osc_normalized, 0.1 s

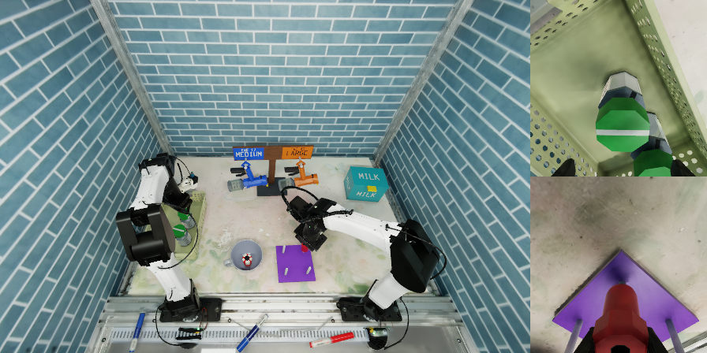R 206 -103 84, 1 1 -100, -70 -72 -2, 36. L 328 388 144, 1 0 -100, -51 -86 0, 68. Camera -128 61 883, 64 -1 -77, 0 -100 1

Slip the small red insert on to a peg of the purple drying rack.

[-0.002, -0.002, -0.018, -0.003, 0.008, -0.002, 1.00, 0.000, 0.000, 0.000, 0.000, 0.000, 0.000, -0.43]
